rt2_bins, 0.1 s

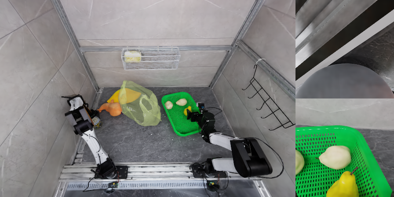R 377 -269 140, 96 9 -28, 10 -100 1, 93. L 349 501 28, -14 -26 -95, 76 -65 7, 83. Camera -123 76 883, 64 0 -77, -1 -100 0

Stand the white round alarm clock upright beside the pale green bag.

0 128 128 128 128 128 128 0 127 127 135 130 120 123 139
